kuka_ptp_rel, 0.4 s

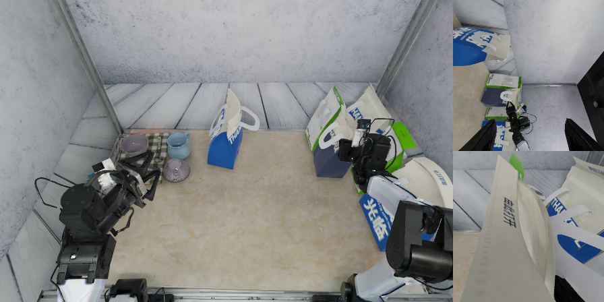R joints -10 91 55 15 -5 -4, 476 -383 218, 94 -9 -34, -9 -100 2, 47. L joints 1 33 46 -15 31 -90, 240 232 382, 88 -47 -1, 1 0 100, 70. Camera -142 41 870, 66 1 -75, 1 -100 -1

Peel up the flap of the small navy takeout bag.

R: PTP_REL {A1 0.00, A2 0.05, A3 0.00, A4 0.00, A5 0.00, A6 0.00}
R: GRIP(59.5)
L: PTP_REL {A1 0.16, A2 0.01, A3 -0.03, A4 0.04, A5 -0.02, A6 -0.03}
L: GRIP(70.0)
